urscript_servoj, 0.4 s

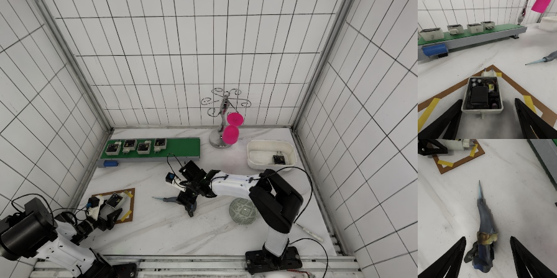R joints 47 100 60 -17 -11 -15, 265 27 77, 24 53 -82, 91 -41 0, 73. L joints 46 99 14 25 65 57, 262 347 23, 79 -50 -36, -53 -85 2, 86. Camera -135 -68 860, 67 -4 -74, -9 -100 -2
servoj([0.8187, 1.7393, 1.0465, -0.3014, -0.1859, -0.2546]) # right
rq_move(57) # right
servoj([0.7977, 1.7334, 0.2528, 0.4331, 1.1368, 0.9875]) # left
rq_move(21) # left

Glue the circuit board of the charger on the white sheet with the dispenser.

servoj([0.8330, 1.7725, 1.0377, -0.2615, -0.1609, -0.2225]) # right
rq_move(60) # right
servoj([0.8113, 1.6810, 0.2767, 0.3187, 1.1302, 1.0293]) # left
rq_move(18) # left
